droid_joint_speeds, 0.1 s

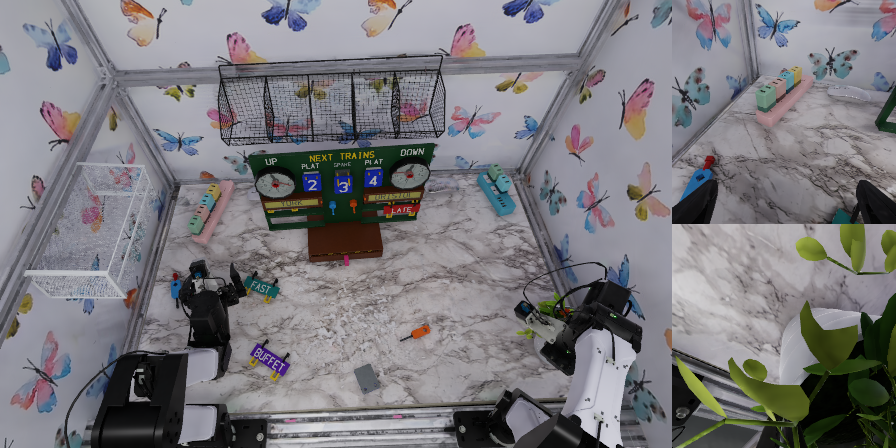R joints -40 58 44 -65 5 -80, 128 -427 116, 10 -19 -98, 62 -75 21, 5. L joints -2 82 11 55 -17 -5, 345 344 120, 93 26 -25, 27 -96 2, 94. Camera -89 36 945, 57 0 -82, -3 -100 -2

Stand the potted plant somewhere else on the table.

[-0.04, -0.03, -0.01, 0.01, -0.04, -0.03, 1.00, 0.00, 0.00, 0.00, 0.00, 0.00, 0.00, 0.00]
